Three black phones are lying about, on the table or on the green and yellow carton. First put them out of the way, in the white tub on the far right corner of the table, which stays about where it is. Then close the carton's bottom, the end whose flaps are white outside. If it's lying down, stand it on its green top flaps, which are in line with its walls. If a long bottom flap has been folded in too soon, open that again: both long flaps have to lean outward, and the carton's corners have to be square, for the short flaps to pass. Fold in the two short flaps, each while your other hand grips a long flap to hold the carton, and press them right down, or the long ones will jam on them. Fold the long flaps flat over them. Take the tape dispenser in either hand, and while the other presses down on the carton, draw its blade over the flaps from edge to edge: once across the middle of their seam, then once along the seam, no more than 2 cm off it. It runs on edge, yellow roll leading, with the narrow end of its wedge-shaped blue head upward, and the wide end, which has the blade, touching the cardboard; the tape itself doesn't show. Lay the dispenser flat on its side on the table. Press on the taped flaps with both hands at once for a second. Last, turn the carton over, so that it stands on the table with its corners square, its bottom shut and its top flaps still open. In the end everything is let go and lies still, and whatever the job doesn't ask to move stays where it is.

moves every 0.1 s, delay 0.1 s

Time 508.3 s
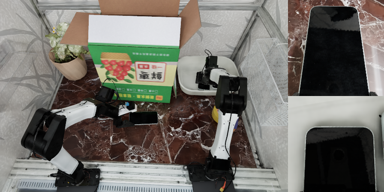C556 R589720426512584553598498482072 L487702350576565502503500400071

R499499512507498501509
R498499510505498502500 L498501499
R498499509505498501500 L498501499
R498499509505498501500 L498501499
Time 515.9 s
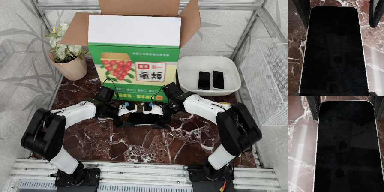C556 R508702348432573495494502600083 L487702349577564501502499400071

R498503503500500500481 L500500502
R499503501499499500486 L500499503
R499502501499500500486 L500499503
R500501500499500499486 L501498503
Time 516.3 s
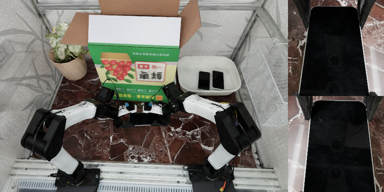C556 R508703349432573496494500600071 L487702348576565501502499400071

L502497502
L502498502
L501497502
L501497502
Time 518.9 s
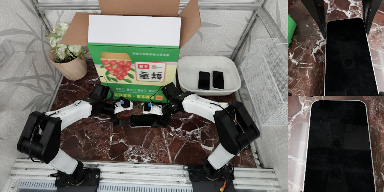C556 R508704347435576493496505600071 L482696352581558506500510400093

R514489517512500513490 L454486484479495493500
R521484524518506521490 L462469493477491486500
R522473530524509527490 L467459500475488482500
R527465530528514533490 L471455502474486481500
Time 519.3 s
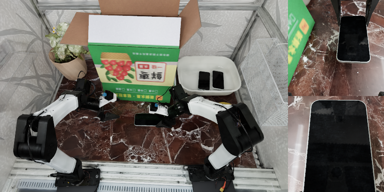C556 R516707350430571501502501600071 L468685358586550512510507401093

R530459530530517535490 L472456503473486482500
R539457524527521535490 L473456502472485483495
R545454521524523534490 L474454503472485484495
R554453521520526530490 L475453502473484484494
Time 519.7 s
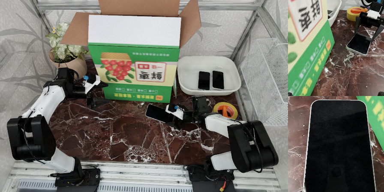C556 R530705353419549531529489595071 L458664367591535523524502403090

R560455521516528526490 L475450502475484483500
R564459527511531519490 L474449502476485483495
R566466531507533513490 L472448505478485483500
R564473541501534506490 L472449510480485484495
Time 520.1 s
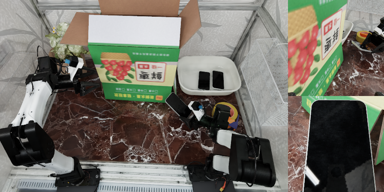C556 R550699359428529563564494576071 L450642372591523535537494407084

R564480547496535501490 L471452513481485485500
R560482558491535495490 L474450521483485486500
R559484565487536492490 L475449529484484487500
R554489567482536489490 L481453540484485485495
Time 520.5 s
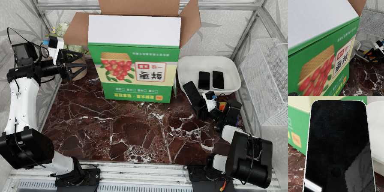C556 R566695372450534580585502552071 L442619376588514545546490412080

R548495564478535489490 L482459553482485482495
R541500562475533489490 L485479570477488478500
R540504560474533489490 L488493582473491475500
R537511558474532490490 L494513583469495474500
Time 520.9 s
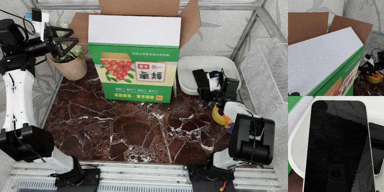C556 R577694393477557579597505525071 L440598386587504549549486414076

R536515555475532491490 L496524580468497475500
R533520550478529493490 L495530564471496479500
R531521545482526494490 L494531551475495484500
R526519537489520495490 L493527536480493488500
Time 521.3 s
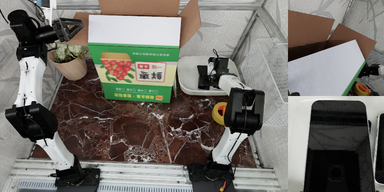C556 R584701412498578562600504498071 L442599404590498544541463417076

R521515531495515496490 L492523529484492492500
R514512523500510496490 L492523526485492493500
R509510520504506496490 L492525527485492494500
R507507516506504496490 L492526527485492494500
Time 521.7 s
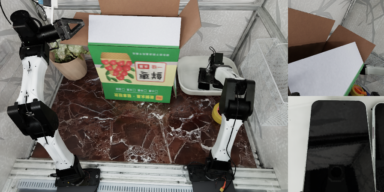C556 R588710419505586552599503485071 L442599405590497544539459417076

R506506516508502496490 L492526527485492494500
R506506512506502496490 L492527526485492494500
R507507509505502496490 L492523521487493495500
R507506507503502496514 L495515512490495496500
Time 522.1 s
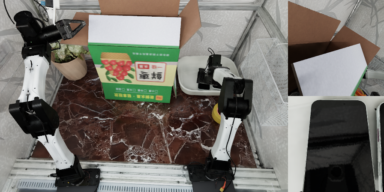C556 R587713421506584553599503484071 L441602410588498547541453422076

R507505505503502496512 L497508505494497498500
R507505504502501496510 L499505501497499499500
R507504504502501496500 L500503499
R507504503502501496500 L501501498
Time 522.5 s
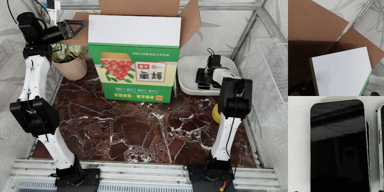C556 R587713422506584554599503484082 L440605413586499551543447427076

R507504503502501496500 L501499497
R506504503501501497500 L501497497
R505503502 L501497497
R504501502 L501496497
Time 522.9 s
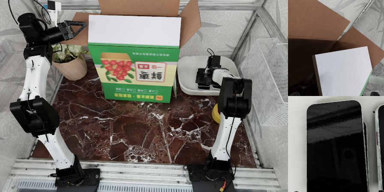C556 R588714422508583555599501483082 L440606413586500551543446428076

R503498501 L501496497
R502498501 L501496497
R501498500 L501497498
L501497498
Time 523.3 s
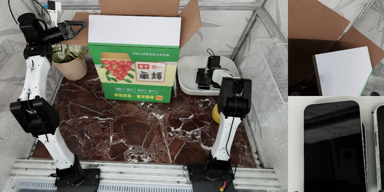C556 R589715422509583555599500483082 L440606413586500551543446428076

L501496498
L501497498
L501497498
L500497498
L500498498
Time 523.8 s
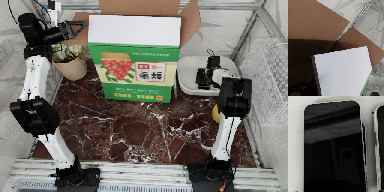C556 R589715422509583555599500483082 L440606413586499551543446427076

L500498498
L500498499
L500498499
L500498499
L500498499
L500498499
L500498499
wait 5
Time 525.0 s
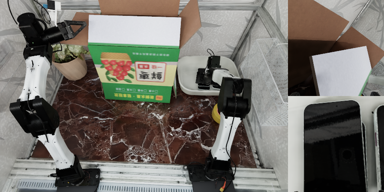C556 R589715422509583555599500483082 L440605412586499551543447427076

R500497498
R500495496498500500500
R502485495
R503474495497501499500
R502458495500504497500
R499446494503507495500
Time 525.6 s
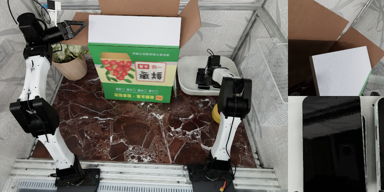C556 R588714421509586551599500483082 L440605412586499551543447427076

R490442483507513493500
R477444476510516491500
R467450464515518494500
R465459454519519497500
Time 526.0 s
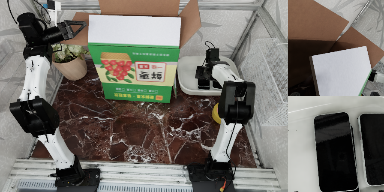C556 R583697417519581556597495475082 L440605412586499551542447427076

R472464447524519501500
R478462447529518504500
R479462447531515507500
R478463448531513508500
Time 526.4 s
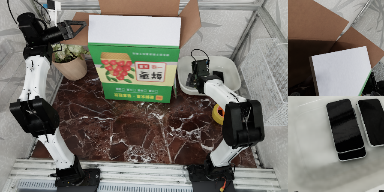C556 R571690400525573564594497466082 L440605412586499551542447427076

R472465452528510508500
R468468455525508507500
R460467465523506508500
R455468471522505509500
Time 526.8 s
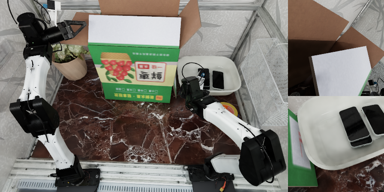C556 R555679381522554581593513466082 L440605412586499551543447427076

R449467482521504512500
R444466489521504515500
R440464498522505519500
R435462505523506523500
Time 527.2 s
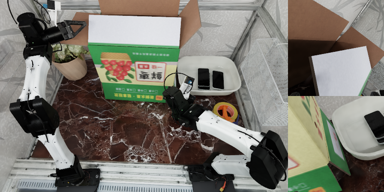C556 R535671373513540591593527475082 L440605412586499551543447427076

R434463509522506527500
R434464511522507530500
R435464515521507532500
R435464516521507533500
